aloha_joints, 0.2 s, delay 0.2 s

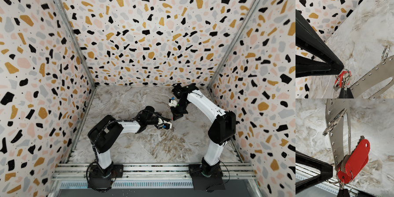R joints 25 106 99 -87 -16 9, 275 -122 169, -19 22 -96, 24 -94 -26, 1. L joints -44 102 50 31 32 64, 279 -88 147, 20 -93 -31, -65 10 -75, 2. Camera -144 77 874, 64 -3 -76, -1 -100 3
[-0.776, 1.780, 0.866, 0.538, 0.556, 1.109, 0.02, 0.438, 1.858, 1.732, -1.526, -0.284, 0.159, 0.02]

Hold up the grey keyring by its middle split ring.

[-0.790, 1.745, 0.871, 0.542, 0.512, 1.131, 0.00, 0.435, 1.865, 1.744, -1.529, -0.271, 0.155, 0.00]
